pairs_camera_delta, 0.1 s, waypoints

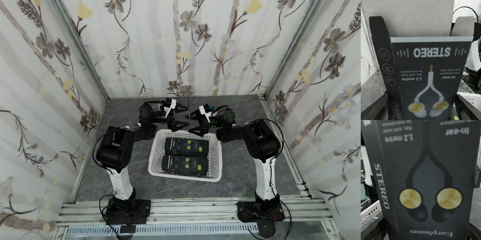R 45 18 844, -99 6 -14, -14 -72 68, 89. L 29 -18 800, 99 -3 -10, -4 80 -60, 88. Camera 883, -2 -61 -79

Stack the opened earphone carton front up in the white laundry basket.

R: position x=-1 y=+1 z=-1 rotation rx=+0.6 ry=-0.3 rz=-0.6 grip=-27 | L: position x=+1 y=-2 z=+1 rotation rx=-2.1 ry=-0.5 rz=-0.7 grip=-18
